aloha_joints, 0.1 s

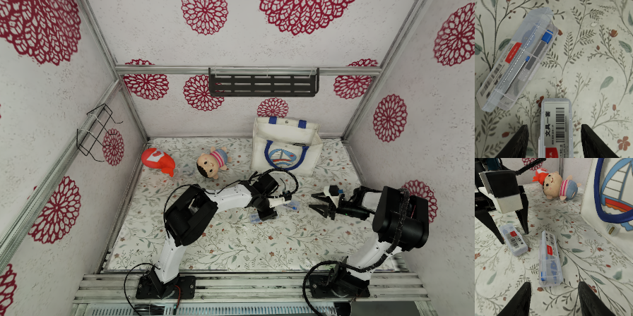R joints -26 103 44 -34 -74 -91, 298 -268 89, 41 87 -27, 91 -42 -1, 48. L joints -51 119 80 -25 14 25, 275 -93 44, 9 -48 -87, -98 -19 0, 51. Camera -128 59 886, 64 -1 -77, -1 -100 0
[-0.885, 2.075, 1.392, -0.438, 0.244, 0.435, 0.56, -0.450, 1.800, 0.773, -0.602, -1.294, -1.580, 0.52]

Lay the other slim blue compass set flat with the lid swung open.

[-0.886, 2.094, 1.351, -0.388, 0.243, 0.436, 0.54, -0.450, 1.800, 0.773, -0.599, -1.294, -1.580, 0.52]
